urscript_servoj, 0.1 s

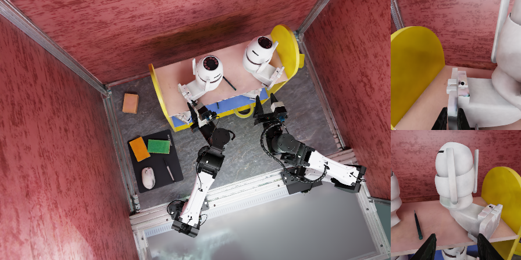R joints 51 81 88 -6 57 2, 348 -93 482, 99 -11 2, -11 -99 -2, 45. L joints -37 85 91 -11 -54 -2, 407 161 457, 96 28 -7, 28 -96 -4, 9. Camera 186 209 1328, 14 -4 -99, -29 -96 0
servoj([0.8906, 1.4182, 1.5360, -0.0961, 0.9897, 0.0291]) # right
rq_move(130) # right
servoj([-0.6489, 1.4907, 1.5827, -0.1869, -0.9408, -0.0405]) # left
rq_move(229) # left

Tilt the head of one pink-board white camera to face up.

servoj([0.9171, 1.4679, 1.5278, -0.0582, 1.1744, 0.0237]) # right
rq_move(133) # right
servoj([-0.6494, 1.5087, 1.6283, -0.1378, -1.0981, -0.0058]) # left
rq_move(255) # left
